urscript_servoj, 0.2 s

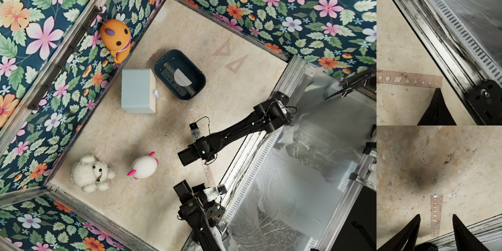R joints 59 118 91 -62 -1 97, 206 30 61, -1 2 -100, -62 -78 0, 58. L joints -28 70 29 -55 35 99, 74 162 50, -34 -46 -82, -82 57 2, 0. Camera 255 56 1088, 5 -9 -99, -86 -51 0
servoj([1.0234, 2.0674, 1.5908, -1.0850, -0.0129, 1.6862]) # right
rq_move(93) # right
servoj([-0.4821, 1.2178, 0.5046, -0.9573, 0.6053, 1.7352]) # left
rq_move(255) # left

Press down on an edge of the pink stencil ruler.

servoj([1.0431, 2.1211, 1.6400, -1.0994, 0.0061, 1.7502]) # right
rq_move(96) # right
